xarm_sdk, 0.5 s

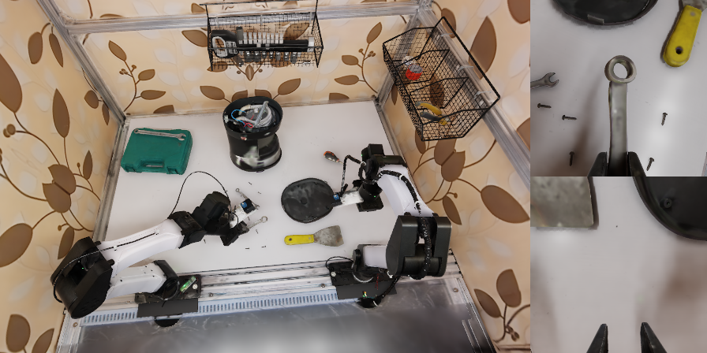R 192 -327 89, 1 0 -100, 100 6 1, 24. L 154 57 74, 17 -61 -77, -92 -38 9, 14. Camera -190 -1 956, 52 -2 -86, -8 -100 -2
right.set_servo_cartesian([191.8, -326.9, 88.9, 179.5, 0.0, 93.4])
right.set_gripper_position(215)
left.set_servo_cartesian([153.9, 57.2, 73.7, 173.1, -38.9, -63.2])
left.set_gripper_position(129)

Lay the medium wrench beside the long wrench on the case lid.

right.set_servo_cartesian([191.9, -326.9, 89.2, 179.5, 0.0, 93.3])
right.set_gripper_position(222)
left.set_servo_cartesian([163.4, 64.2, 76.2, 172.9, -39.2, -59.5])
left.set_gripper_position(0)
